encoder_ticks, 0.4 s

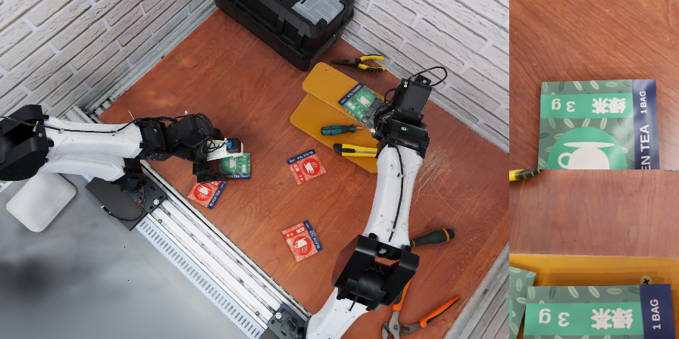R joints 22 121 112 -44 6 10, 525 -120 171, 58 11 -80, 16 -99 -2, 77. L joints -29 59 17 -10 11 14, 204 149 41, 42 -46 -78, -74 -67 0, 88. Camera 32 -116 957, 22 20 -96, 66 -75 0
2293,3427,3318,1552,2120,2161,77,1714,2724,2247,1931,2176,2211,88

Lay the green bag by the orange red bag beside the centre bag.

2289,3437,3296,1602,2150,2169,72,1714,2724,2247,1931,2176,2209,89
